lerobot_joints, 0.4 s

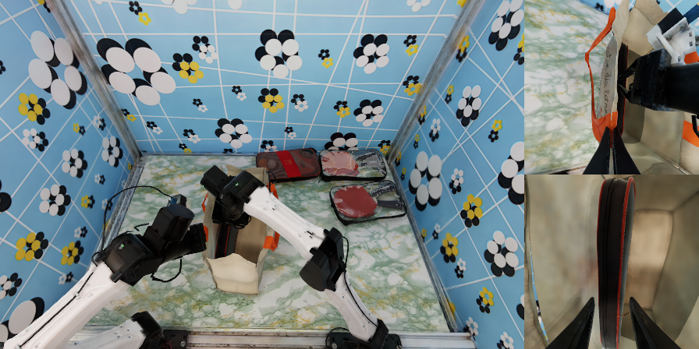R joints 54 133 142 -81 1 57, 308 100 181, 19 24 -95, -5 -97 -25, 47. L joints -38 57 62 -55 -9 -45, 228 158 242, 59 -28 -76, 4 -93 37, 3. Camera -101 -17 914, 63 1 -78, 2 -100 -1
{"right_j1.pos": 53.5, "right_j2.pos": 132.9, "right_j3.pos": 141.7, "right_j4.pos": -80.8, "right_j5.pos": 0.9, "right_j6.pos": 56.9, "right_grip.pos": 50, "left_j1.pos": -38.2, "left_j2.pos": 56.7, "left_j3.pos": 62.2, "left_j4.pos": -55.1, "left_j5.pos": -8.6, "left_j6.pos": -44.7, "left_grip.pos": 3}

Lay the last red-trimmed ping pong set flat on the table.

{"right_j1.pos": 54.0, "right_j2.pos": 133.3, "right_j3.pos": 136.8, "right_j4.pos": -77.2, "right_j5.pos": 2.3, "right_j6.pos": 57.0, "right_grip.pos": 51, "left_j1.pos": -38.2, "left_j2.pos": 56.7, "left_j3.pos": 62.2, "left_j4.pos": -55.1, "left_j5.pos": -8.6, "left_j6.pos": -44.7, "left_grip.pos": 0}
